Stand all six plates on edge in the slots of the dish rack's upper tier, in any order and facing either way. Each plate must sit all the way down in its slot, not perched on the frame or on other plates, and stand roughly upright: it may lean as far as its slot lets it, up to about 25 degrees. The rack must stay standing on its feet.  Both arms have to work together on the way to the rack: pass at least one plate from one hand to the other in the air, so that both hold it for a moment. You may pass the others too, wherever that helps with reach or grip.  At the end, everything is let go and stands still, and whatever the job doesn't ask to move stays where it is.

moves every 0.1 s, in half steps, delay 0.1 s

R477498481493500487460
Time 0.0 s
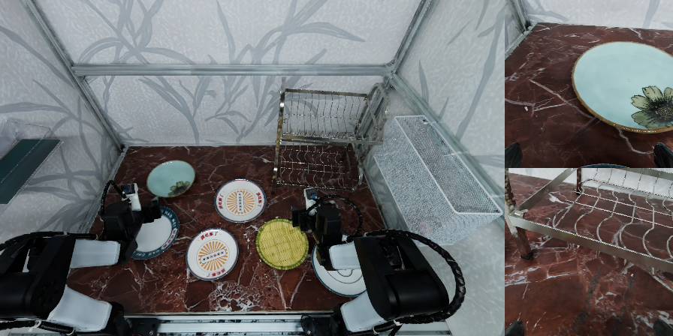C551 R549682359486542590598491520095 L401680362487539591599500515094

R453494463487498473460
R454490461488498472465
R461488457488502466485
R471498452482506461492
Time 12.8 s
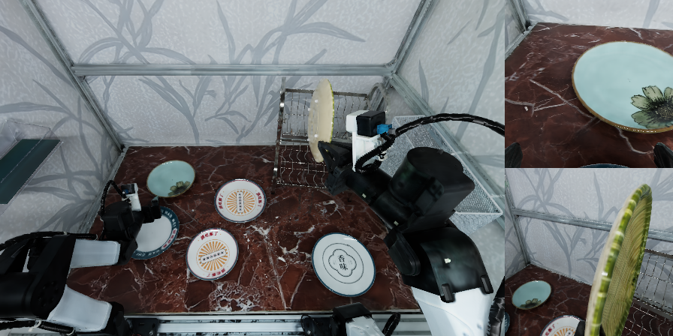C551 R535580334452508587588501548006 L401680362487540591599500515094

R500508503
R501508501
R501508501
R500508503
R499508501
R499508501
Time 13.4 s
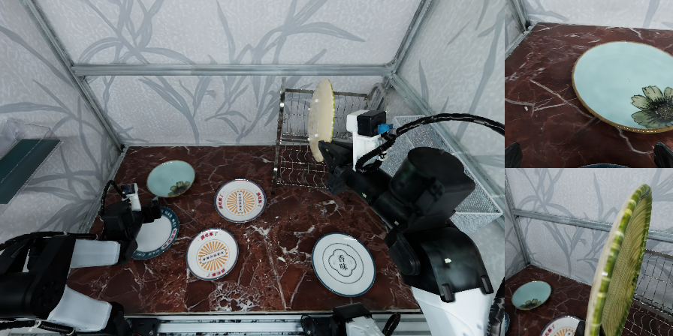C551 R535580335452508587588501548006 L401680362487540591599500515094

R499508501
R499508501
R499508501
R501512531496502499495
R502518561493504499495
R500518578492506500495
R502514590494506500495
R503500589499506501495
R507482576503506503495
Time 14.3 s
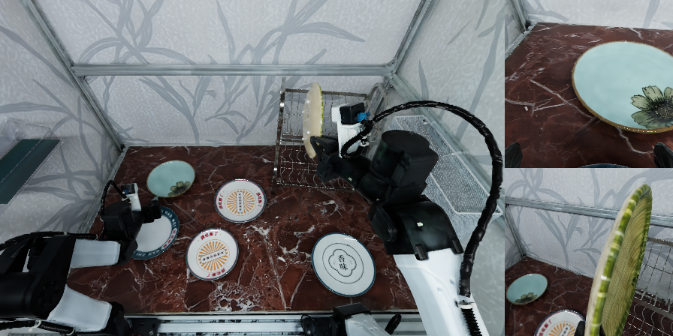C551 R534590349454520586588505546006 L401680362487540591599500515094

R507462573510506504495
R507460579510506504495
R507468579507506504495
R507476582503504503495
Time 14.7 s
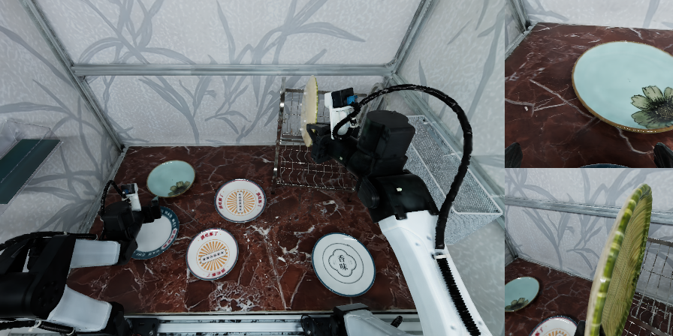C551 R535590362456520587590507544006 L401680362487540591599500515094

R507478585501504501495
R507474579501502501495
R506484578497500503495
R506494575494500503495
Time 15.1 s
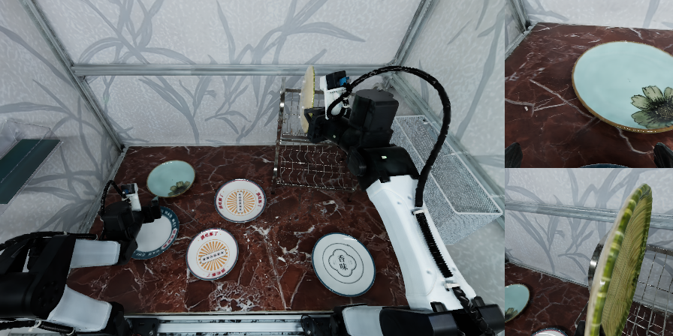C551 R536589376457522588590508542006 L401680362487540591599500515094

R504504568492500503495
R501508545490498502495
R502516532489498503495
R502514524490498502495
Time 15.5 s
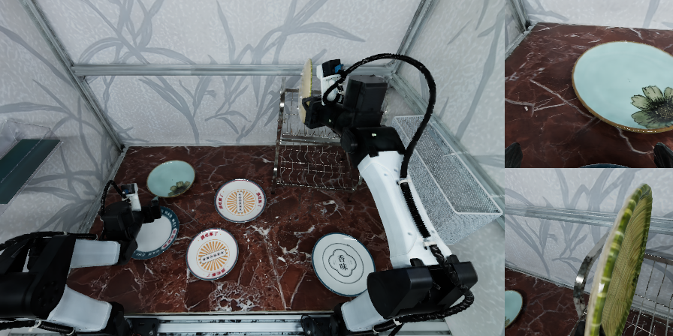C551 R536591386457525587590510542006 L401680362487540591599500515094

R503512523492500503495
R503514523490500502495
R503514520492500500495
R503512517493500502495
